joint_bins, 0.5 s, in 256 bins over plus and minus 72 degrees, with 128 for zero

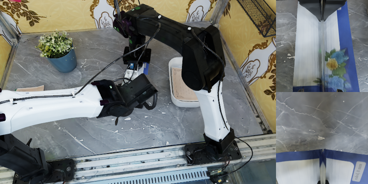R joints 34 125 113 -78 0 48, 347 -63 122, 1 0 -100, -23 -97 -1, 2. L joints -69 96 66 -32 -35 -45, 225 -30 144, 68 -17 -72, -27 -96 -3, 36. Camera -115 -13 702, 51 -6 -86, -12 -99 0

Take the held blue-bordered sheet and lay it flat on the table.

128 128 128 128 128 129 0 128 128 128 128 128 128 99
